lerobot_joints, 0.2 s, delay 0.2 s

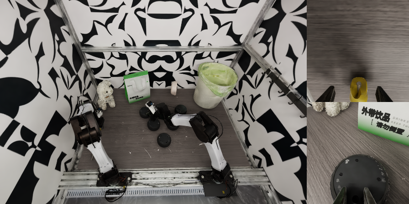R joints 40 130 82 18 -10 -6, 443 109 57, 53 69 -49, 79 -61 0, 23. L joints 27 118 85 -58 -3 28, 332 474 25, -5 1 -100, -2 -100 -1, 55. Camera -129 98 898, 63 -3 -78, -2 -100 2
{"right_j1.pos": 40.1, "right_j2.pos": 130.4, "right_j3.pos": 82.2, "right_j4.pos": 18.4, "right_j5.pos": -10.4, "right_j6.pos": -6.3, "right_grip.pos": 24, "left_j1.pos": 26.8, "left_j2.pos": 117.5, "left_j3.pos": 84.8, "left_j4.pos": -57.6, "left_j5.pos": -2.6, "left_j6.pos": 28.0, "left_grip.pos": 58}

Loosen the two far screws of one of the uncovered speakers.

{"right_j1.pos": 40.3, "right_j2.pos": 130.9, "right_j3.pos": 81.9, "right_j4.pos": 16.3, "right_j5.pos": -10.1, "right_j6.pos": -6.4, "right_grip.pos": 23, "left_j1.pos": 26.7, "left_j2.pos": 120.2, "left_j3.pos": 83.4, "left_j4.pos": -55.1, "left_j5.pos": -2.8, "left_j6.pos": 27.9, "left_grip.pos": 59}
